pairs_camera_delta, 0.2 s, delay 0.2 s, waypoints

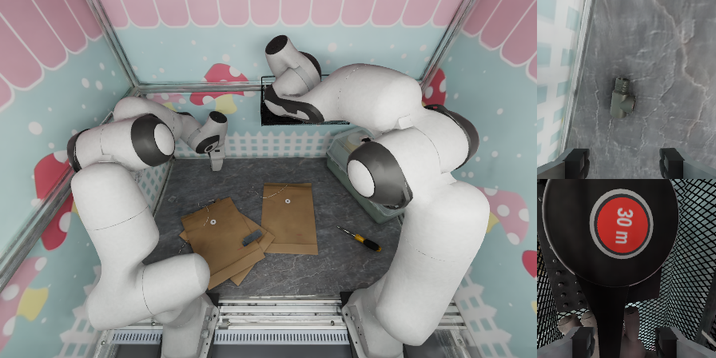R 121 -308 871, 36 23 90, -1 -97 25, 43. L -281 -102 1086, -31 49 82, 31 86 -40, 49. Camera 887, -1 -63 -78

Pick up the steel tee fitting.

R: position x=-7 y=-6 z=-22 rotation rx=+0.0 ry=-0.2 rz=+0.3 grip=+1 | L: position x=+0 y=+0 z=+0 rotation rx=+0.3 ry=+0.1 rz=-0.2 grip=+3
